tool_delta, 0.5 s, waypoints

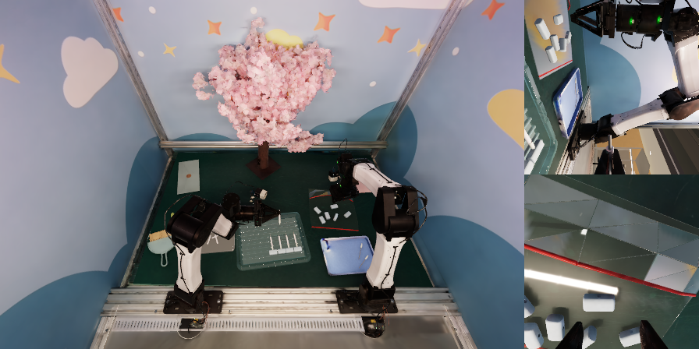R 353 827 527, 2 100 4, 97 -3 25, 48. L 59 749 413, 100 0 -1, 0 -100 2, 4. Camera 883, 0 77 63, 100 0 0

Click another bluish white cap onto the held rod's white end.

R493486522504495504501 L500500500500500500497
